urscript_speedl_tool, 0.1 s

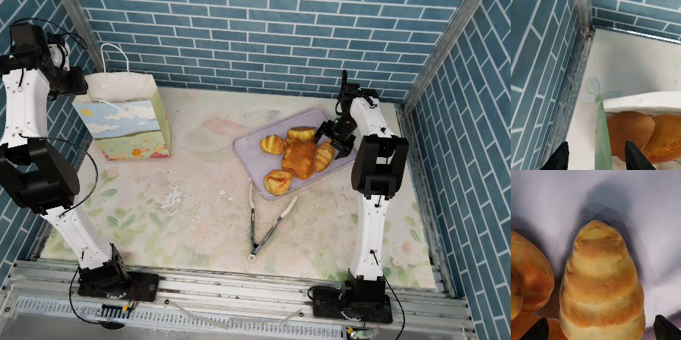R 257 840 612, -23 97 2, 83 20 -52, 79. L -479 619 655, -10 78 61, 99 0 16, 45. Camera 884, 2 85 53, 100 -2 0

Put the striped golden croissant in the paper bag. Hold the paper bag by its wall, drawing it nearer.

speedl(in_tool([0.005, -0.004, 0.023, 0.00, 0.00, 0.00]), a=5) # right
rq_move(43) # right
speedl(in_tool([-0.007, 0.000, 0.030, 0.00, 0.00, 0.00]), a=5) # left
rq_move(132) # left
